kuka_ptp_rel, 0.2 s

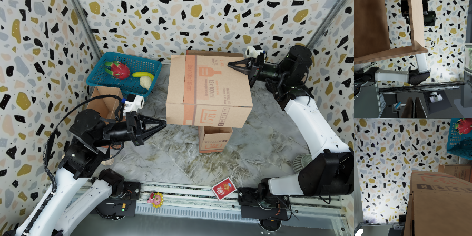R joints 7 82 72 9 -71 90, 342 -113 402, 25 97 0, 0 0 -100, 3. L joints -27 31 45 -12 48 -89, 118 103 382, 25 -97 2, -5 1 100, 0. Camera -146 49 859, 52 2 -86, 5 -100 1

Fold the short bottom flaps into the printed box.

R: GRIP(0.0)
L: PTP_REL {A1 0.25, A2 3.74, A3 -0.09, A4 3.92, A5 0.36, A6 -0.40}
